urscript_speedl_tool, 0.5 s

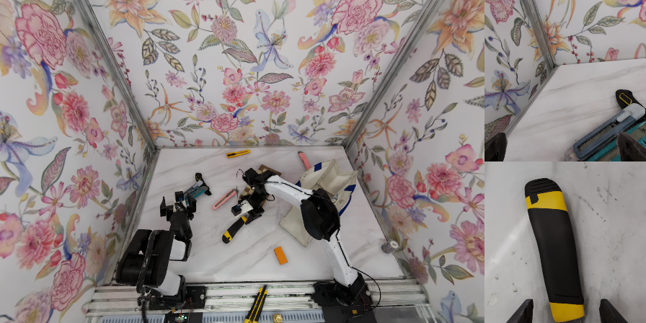R 13 864 385, -46 82 -34, -59 0 81, 58. L -278 778 435, -37 10 92, 91 24 34, 96. Camera 899, 1 77 63, 100 -1 0

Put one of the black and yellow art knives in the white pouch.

speedl(in_tool([-0.007, -0.001, 0.022, 0.00, 0.00, 0.00]), a=5) # right
rq_move(101) # right
speedl(in_tool([0.000, 0.000, 0.000, 0.00, 0.00, 0.00]), a=5) # left
rq_move(0) # left
